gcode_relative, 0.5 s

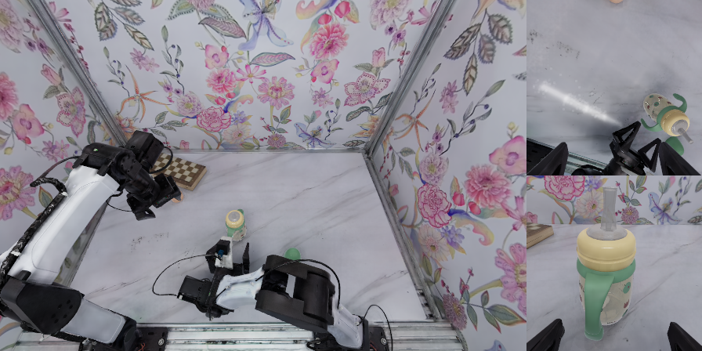R 252 31 72, 97 -18 -19, -17 -98 4, 85. L 298 211 238, 20 -8 -98, 56 -81 18, 76. Camera -62 -63 798, 64 0 -77, 0 -100 0

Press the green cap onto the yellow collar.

T1 G91 G1 X-31.2 Y-36.1 Z31.9 A3.0 B11.6 C-1.1 S84.0
T2 G91 G1 X-0.5 Y0.1 Z1.5 A0.2 B-0.5 C-0.1 S76.1
